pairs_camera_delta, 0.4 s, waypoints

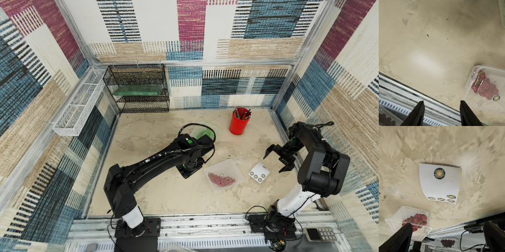R 427 193 829, -31 71 64, 65 64 -40, 89. L 2 207 740, 0 56 83, 80 -50 34, 43. Camera 879, -2 -63 -78

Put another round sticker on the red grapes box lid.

R: position x=+10 y=+12 z=-11 rotation rx=-3.9 ry=+1.7 rz=-2.6 grip=+1 | L: position x=-1 y=-3 z=-3 rotation rx=+0.3 ry=+0.2 rz=+0.0 grip=+1
